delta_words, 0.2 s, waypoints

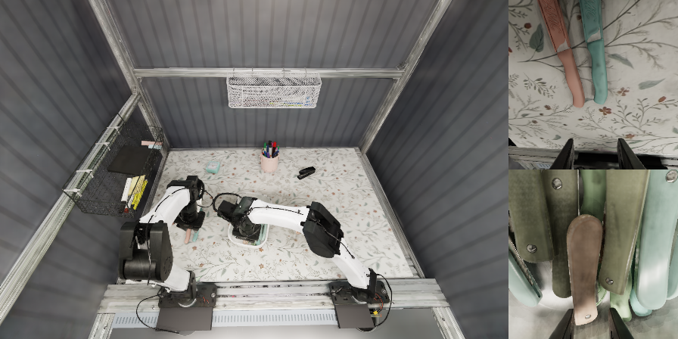R -31 841 332, 1 100 3, 97 0 -24, 27. L -255 790 346, -14 98 -13, 98 13 -13, 36. Camera 880, 0 77 64, 100 0 0

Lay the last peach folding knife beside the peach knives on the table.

R left 2 down 4 away 1 tipleft 2 close 1 L right 0 open 1
